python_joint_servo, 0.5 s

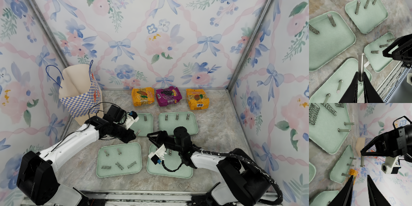R joints 33 83 27 40 -29 -101, 279 -21 154, 42 88 -23, 6 23 97, 31. L joints -31 89 70 -44 19 1, 289 68 148, 19 -49 -85, -62 -73 28, 11. Camera -103 -56 878, 64 1 -76, -3 -100 -3
right.servo_j([0.584, 1.454, 0.479, 0.706, -0.513, -1.769])
right.gripper.move(0.031)
left.servo_j([-0.545, 1.548, 1.217, -0.771, 0.324, 0.011])
left.gripper.move(0.011)

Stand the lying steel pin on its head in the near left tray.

right.servo_j([0.621, 1.603, 0.491, 0.965, -0.476, -1.746])
right.gripper.move(0.039)
left.servo_j([-0.544, 1.537, 1.234, -0.772, 0.347, -0.015])
left.gripper.move(0.000)
